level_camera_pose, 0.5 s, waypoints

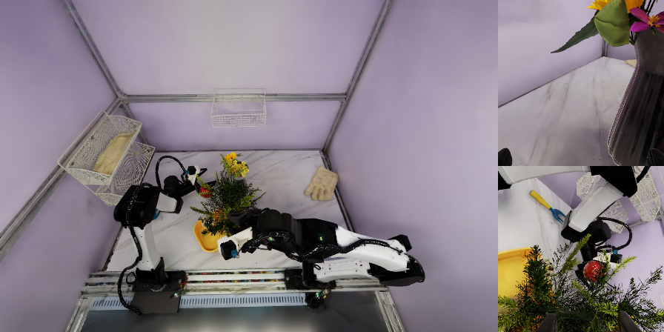R -51 537 223, -81 42 41, -10 -78 62, 40. L -200 756 561, 81 3 59, 59 -1 -81, 91. Camera 899, 0 77 64, 100 0 0
R487634306419542541490422562040 L450689390581503559559499419091

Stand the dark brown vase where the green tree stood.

R492630304418541541491421561042 L450689390581503559559499419092
